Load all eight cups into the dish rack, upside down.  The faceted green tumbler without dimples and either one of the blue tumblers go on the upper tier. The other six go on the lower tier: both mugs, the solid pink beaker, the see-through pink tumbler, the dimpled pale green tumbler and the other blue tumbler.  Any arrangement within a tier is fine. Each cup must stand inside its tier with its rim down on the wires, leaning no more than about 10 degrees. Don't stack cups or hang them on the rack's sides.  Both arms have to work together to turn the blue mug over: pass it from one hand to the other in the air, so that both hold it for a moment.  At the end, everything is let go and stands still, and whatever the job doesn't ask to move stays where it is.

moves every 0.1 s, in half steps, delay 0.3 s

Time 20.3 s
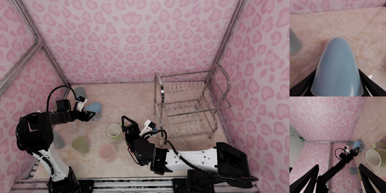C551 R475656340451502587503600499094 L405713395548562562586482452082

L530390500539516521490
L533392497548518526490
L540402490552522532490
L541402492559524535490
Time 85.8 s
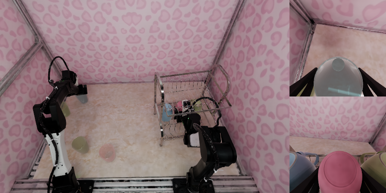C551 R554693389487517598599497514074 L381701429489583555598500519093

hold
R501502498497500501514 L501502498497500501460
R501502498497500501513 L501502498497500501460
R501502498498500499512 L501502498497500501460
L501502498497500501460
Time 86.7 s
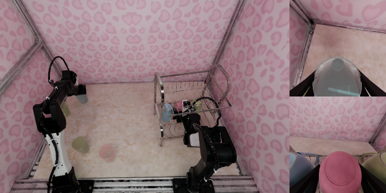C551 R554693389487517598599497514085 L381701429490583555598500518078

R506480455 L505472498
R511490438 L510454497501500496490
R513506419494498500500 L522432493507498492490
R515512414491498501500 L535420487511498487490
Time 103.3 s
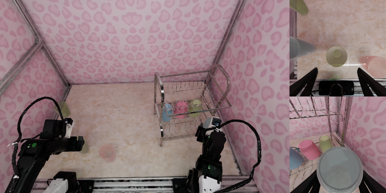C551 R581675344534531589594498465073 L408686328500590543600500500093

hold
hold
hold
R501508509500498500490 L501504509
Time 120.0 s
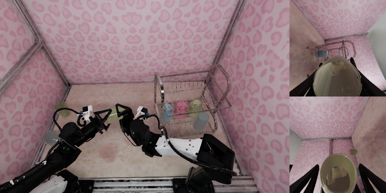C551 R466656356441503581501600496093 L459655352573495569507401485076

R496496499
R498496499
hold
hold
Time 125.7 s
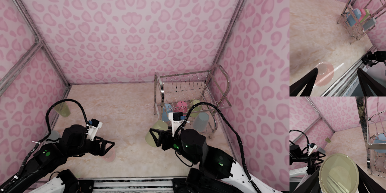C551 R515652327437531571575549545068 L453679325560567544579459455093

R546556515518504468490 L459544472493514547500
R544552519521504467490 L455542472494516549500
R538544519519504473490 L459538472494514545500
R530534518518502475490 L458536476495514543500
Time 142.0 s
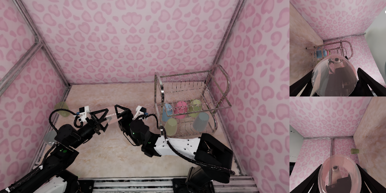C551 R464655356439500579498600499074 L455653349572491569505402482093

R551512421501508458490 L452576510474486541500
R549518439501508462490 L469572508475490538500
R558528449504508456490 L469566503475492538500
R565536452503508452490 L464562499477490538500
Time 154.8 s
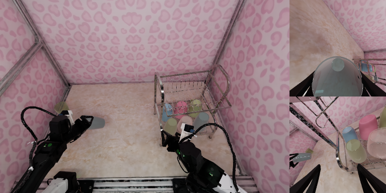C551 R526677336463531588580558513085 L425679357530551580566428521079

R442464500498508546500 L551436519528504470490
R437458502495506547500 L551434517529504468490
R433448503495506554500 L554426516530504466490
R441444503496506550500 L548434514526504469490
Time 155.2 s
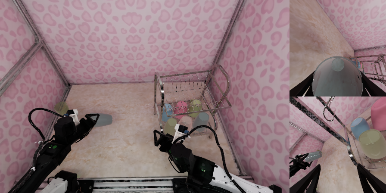C551 R515676335458528586569572510085 L434676357540540583556418513079

R435432503497504554500 L550432510527504467490
R431424506495502558500 L549428506527504463490
R440428507497502552500 L544432504525504467490
R434430510495500554500 L543428499526506465490
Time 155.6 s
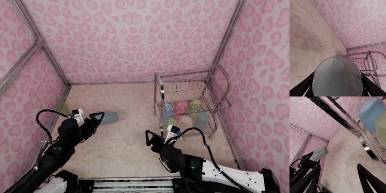C551 R507675334454526585558581507085 L442671358546530583546412506079

R426428509494496555500 L542424497526504460490
R433430507496494550500 L538430495524504464490
R433428507498492551500 L533432493522504465490
R440432507498492546500 L523432496521502467490
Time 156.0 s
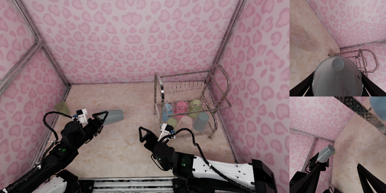C551 R496670336450521584541591502085 L450667356554517583532405498079

R441436510498492544500 L522434493519504471490
R454442508499492538500 L517442496518502475490
R463448507500492534500 L512448496517502478490
R469450510501494530500 L510454497515500482490
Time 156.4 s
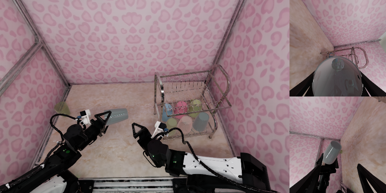C551 R487666337445515582526596500085 L455664354558508581522403494079

R470452510501494526500 L507456498515500484490
R471456508502496522500 L505458498514500486490
R476456508502496522500 L505460498512502485490
R476460508503496520500 L505464498511502487490
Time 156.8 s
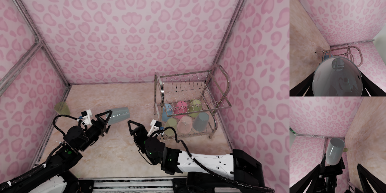C551 R482663339442510580515599499085 L457661353559502581515402491079

R478462509501496520500 L506464496511502487490
R481462506502496518500 L506466496511502487490
R486464503503498516500 L504468500511500489490
R491468501503498514500 L502468501512500492490
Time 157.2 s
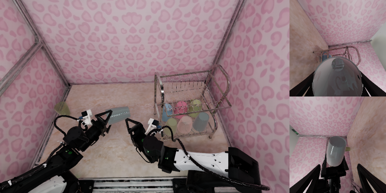C551 R479661340440507580510600498085 L458659353559499580512401490079

R493472502505498510500 L499468502512500492490
R493474502503498510500 L500468500512500492490
R493476502504500508500 L500468500512500492490
R495478502502500507500 L500472500509500493490
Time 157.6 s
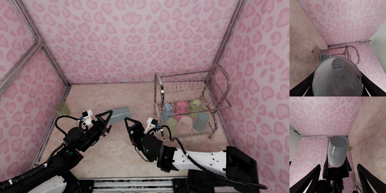C551 R478660340439506579506600498085 L459659353560498580510401490079

R496484500 L500480500506500496490
R498492499 L500486500
L500492500
L500494500
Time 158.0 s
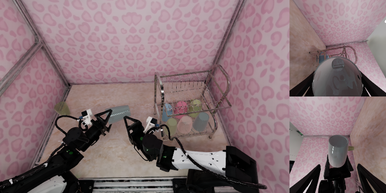C551 R477657341439503579503600499085 L459657353560494580508401486079

L500494500
L500494500
L502494501
L500494500
L500494500
L500494500
L500494500
L500496500
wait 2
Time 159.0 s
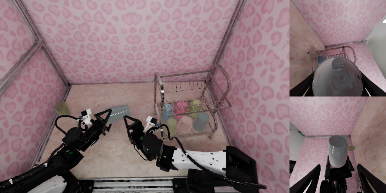C551 R477656341439502579502600499085 L459655353560492580507401485079

hold
R488500527499500502508
R476500547498502506508
R468496556499500508500
R475492533499496508500
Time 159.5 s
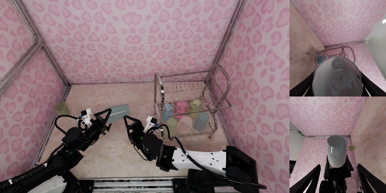C551 R477656341439502579502600499089 L459655353560492580507401485079

R475484521501494509500
R477480517503494510500
R475484521504494508500
R478492519502494505500
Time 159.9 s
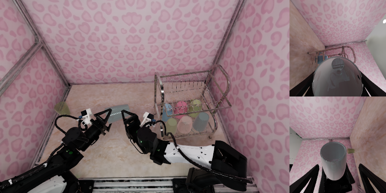C551 R473658349441504581502600496093 L459655353560492580507401485079

R482492514502494505500
R483488511502496505500
R485488511502496505500
R485488511503496503500
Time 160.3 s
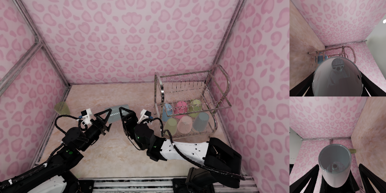C551 R470658353441503580501600496093 L459655353560492580507401485079

R487492512
R489492507
R493492502
R496492499
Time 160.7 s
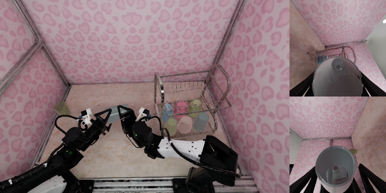C551 R468657355440503580500600497093 L459655353560492580507401485079

R496492499
R498492499
R498492499
R498492499
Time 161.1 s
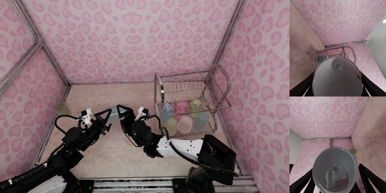C551 R467657356440503580500600496093 L459655353560492580507401485079

R498496499
hold
hold
hold
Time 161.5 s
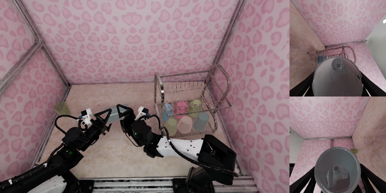C551 R467656356439502579499600497093 L459655353560492580507401485079

hold
hold
R500502500500500500460
R500502500500500500460
R500502500500500500460
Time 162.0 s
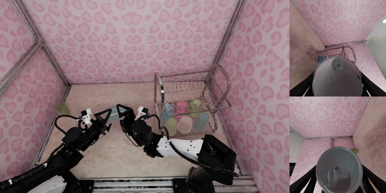C551 R467656356439501579498600498093 L459655353560492580507401485079

R500502500500500500460
R500502500500500500460
R500502500500500500460
hold
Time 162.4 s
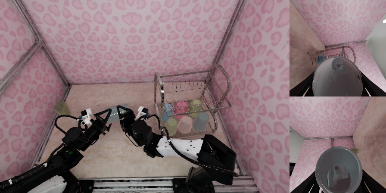C551 R467656356439501579498600498072 L459655353560492580507401485079

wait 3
L500500500500500500515
L500500500500500500515
L500500500500500500514
hold
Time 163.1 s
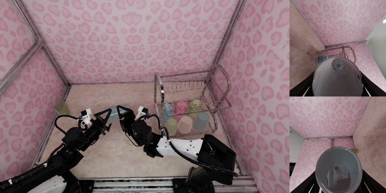C551 R467656356439501579498600498072 L459655353559492580507401485079

R503496499 L500504500
R503496499 L500504500
R503496499 L493504489
R503496499 L484504479
R503496499 L471512459
R504504500 L461522445
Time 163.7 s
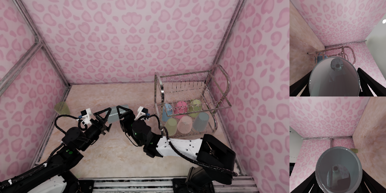C551 R467657356439501579499600497072 L459655353559492580507401485093

R505496504500506489490 L449540464491492512500
R505484508502508484490 L448552491485484522500
R508458514506510472490 L447564527479476533500
R506424513512508468490 L447580551471470543500
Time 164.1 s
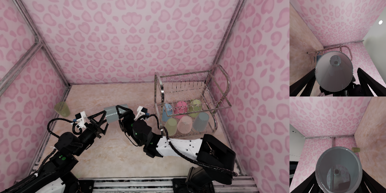C551 R466655355437498578495600499072 L453652346559489580505402482093

R506420507512504479490 L465568542477478534500
R516412504514504480490 L469562537477480532500
R522422504512506473490 L468560535477482532500
R523420507514506469490 L460554538478478530500
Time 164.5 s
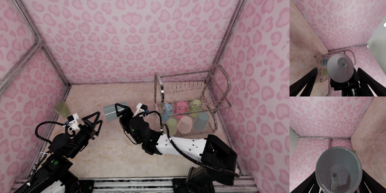C551 R466651357440504580509600501072 L445656348550498587516402488093

R533408504516506470490 L455550539478478530500
R542406501516506470490 L454554536475478531500
R549406499515506467490 L452554537475478531500
R537434499509504476490 L466544523480484525500
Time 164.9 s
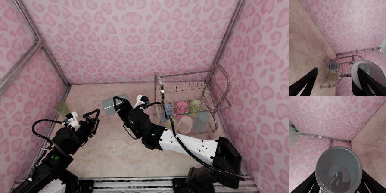C551 R468637358443506582523597509072 L439661355539512591530405500093

R542440497509504476490 L464544523480484525500
R548446497508504473490 L457544522480484525500
R559430497509504469490 L448544530479480528500
R550432493510502480490 L460540521481484523500
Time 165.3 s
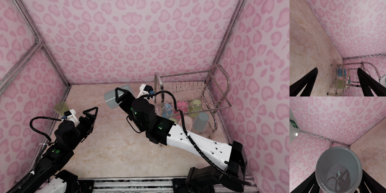C551 R474626359446507584534593514072 L434665360529522593539408510093

R555430489511502481490 L461544519480486525500
R560440488510502478490 L454546521478484526500
R567438491510502474490 L443542526477480528500
R553446490507500481490 L457536518481484523500
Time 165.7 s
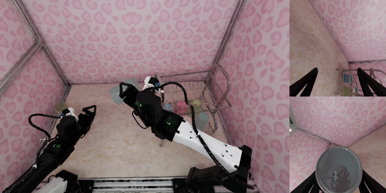C551 R481618359449510586547587517072 L429669364519531593546413519093

R555446484509498482490 L456538515480484525500
R558450481508498479490 L449542517478484526500
R570446484508500478490 L438544524474480529500
R553452484506498483490 L452540514478484524500
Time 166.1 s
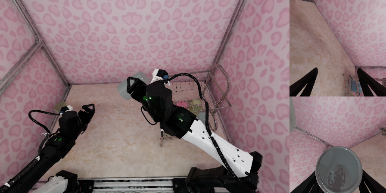C551 R491609359454512588558579520072 L423672369508539592553420530093

R556454481508498484490 L453540512478484524500
R561462480507498481490 L448542513476484525500
R573460483507500477490 L437542521472480528500
R556464482506498485490 L448538513476484523500
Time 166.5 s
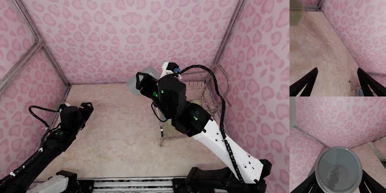C551 R501603358458513590566572521072 L416675373496546589557428539093

R559468475507496481490 L446540512476484525500
R563480475507496475490 L438542511475482527500
R569484477506498472490 L432544517472478528500
R570490473508498467490 L422546520469476531500
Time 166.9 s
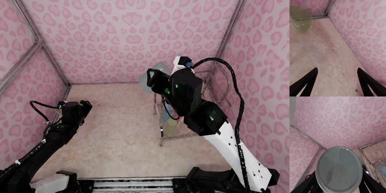C551 R512598358462514592574564521072 L409678377485551585560437549093

R567500470508496462490 L416548520466474534500
R546504475506494468490 L427544511469478531500
R538518478502494467490 L424546508466478532500
R533532485499492463490 L421548506464478533500
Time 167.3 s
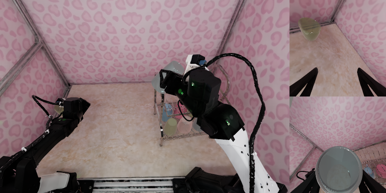C551 R524598356468517593584552519072 L401681383472555579561447559093

R525534490499492468490 L428546505467480530500
R527544491498494465490 L423550501465478532500
R521548491496492464490 L422552498463478531500
R517544494497492469490 L426546498466478528500
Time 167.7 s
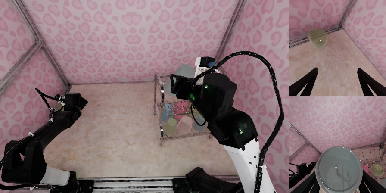C551 R536601353475521594593533517072 L390685389456558568560463571093

R516542497497492473490 L432546494467480526500
R509538499498490476490 L442544485467482524500
R507534498497490480490 L446542484468484522500
R503526499499490485490 L451542482469486520500
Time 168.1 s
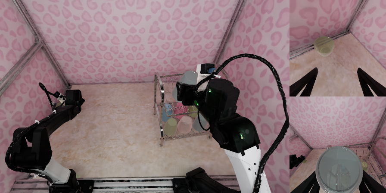C551 R540607352479527594597518517072 L381688392445559559558476578093

R498516499499492491490 L462536477473488515500
R496514500500492494490 L468534477475490514500
R496510500500492496490 L471532476476490512500
R497512501500494496490 L470534478476490512500
